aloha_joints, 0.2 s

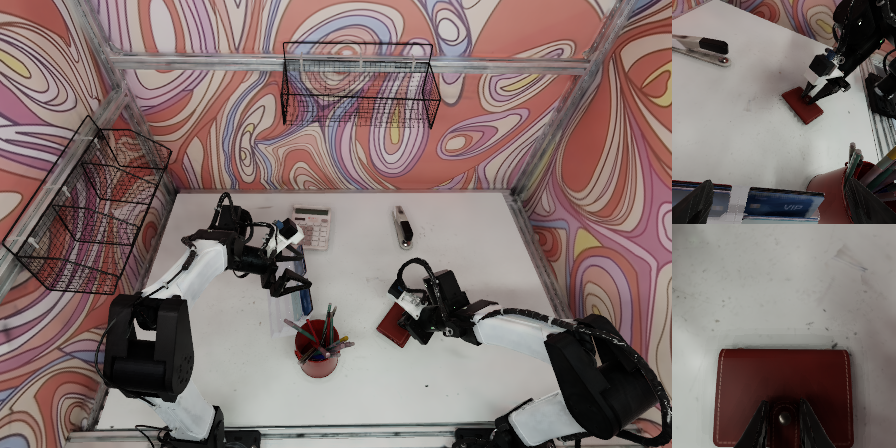R joints 26 87 34 -6 -14 -23, 275 -126 33, 34 44 -83, 79 -61 0, 20. L joints -6 96 68 -43 59 50, 330 123 180, 8 -87 -48, -93 -24 27, 93. Camera -115 59 891, 63 -2 -77, -1 -100 1
[-0.105, 1.679, 1.193, -0.750, 1.036, 0.875, 1.00, 0.452, 1.519, 0.600, -0.112, -0.250, -0.397, 0.22]

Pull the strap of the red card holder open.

[-0.105, 1.679, 1.193, -0.752, 1.036, 0.874, 0.95, 0.452, 1.519, 0.600, -0.112, -0.250, -0.397, 0.16]
